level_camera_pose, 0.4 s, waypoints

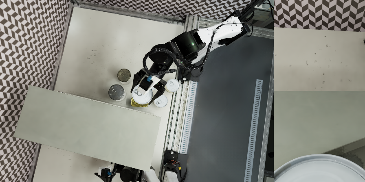R 14 656 48, -51 39 -77, -82 6 57, 74. L -202 918 -280, -98 16 9, 10 0 100, 95. Camera 1038, -1 100 10, 100 1 0
R503664262449539423418506557074 L449729180402516509510500600095

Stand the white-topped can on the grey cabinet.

R503654262443532425421502561034
